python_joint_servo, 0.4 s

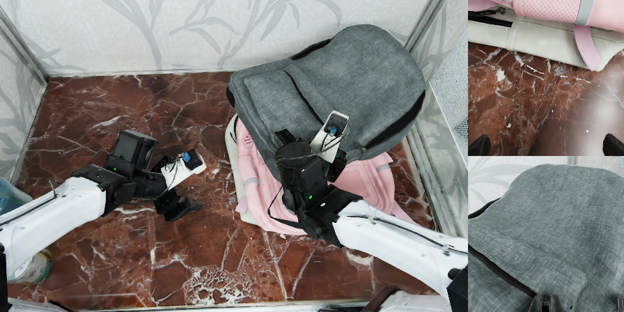R joints 36 81 39 18 64 25, 357 -231 208, 84 -50 -20, -52 -85 -6, 8. L joints -25 91 51 -19 29 33, 292 79 93, 20 -62 -76, -93 -37 6, 88. Camera -7 -26 789, 48 0 -87, -4 -100 -2
right.servo_j([0.637, 1.410, 0.679, 0.311, 1.120, 0.444])
right.gripper.move(0.008)
left.servo_j([-0.432, 1.580, 0.882, -0.328, 0.499, 0.579])
left.gripper.move(0.088)

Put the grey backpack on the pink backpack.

right.servo_j([0.761, 1.307, 0.560, 0.128, 1.164, 0.588])
right.gripper.move(0.000)
left.servo_j([-0.385, 1.191, 0.680, -0.303, 0.300, 0.310])
